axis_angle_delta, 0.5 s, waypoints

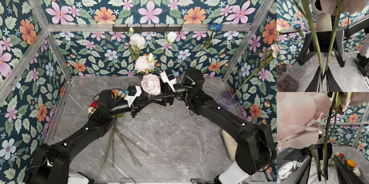R 307 16 352, -15 99 0, 99 15 -4, 56. L 304 19 310, 26 -97 1, -96 -26 -7, 14. Camera -119 61 886, 63 0 -77, 0 -100 0

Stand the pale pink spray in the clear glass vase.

right position: -0.5 0.0 0.7; rotation: 0.30 -0.64 0.71 2.6; gripper: 5.6
left position: 0.0 -0.1 0.0; rotation: 0.27 0.71 0.65 0.8; gripper: 0.7
